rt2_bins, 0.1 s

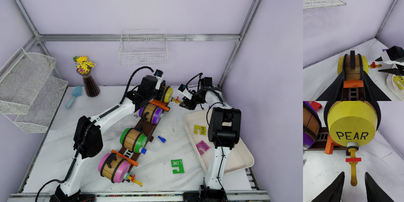R 502 -252 110, 39 57 -72, 86 -50 7, 43. L 514 -109 222, 77 -44 -47, -50 -87 0, 40. Camera -126 -55 884, 64 -1 -77, -2 -100 0

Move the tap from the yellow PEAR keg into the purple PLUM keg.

0 128 128 128 128 128 128 139 128 128 128 128 128 128 147
